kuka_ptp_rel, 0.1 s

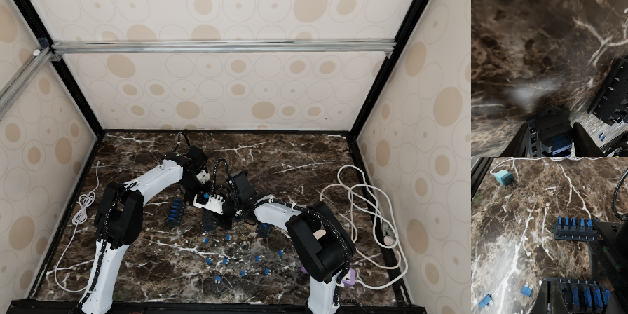R joints 33 106 61 -6 -41 -38, 305 22 94, 4 81 -58, 100 -7 -3, 4. L joints -28 137 110 -59 25 -26, 387 18 31, -14 -41 -90, -3 -91 41, 44. Camera -100 -74 929, 62 -1 -79, -2 -100 -1

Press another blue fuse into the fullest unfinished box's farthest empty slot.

R: PTP_REL {A1 -0.74, A2 1.34, A3 1.54, A4 -1.75, A5 -0.40, A6 -2.66}
R: GRIP(0.0)
L: GRIP(38.4)
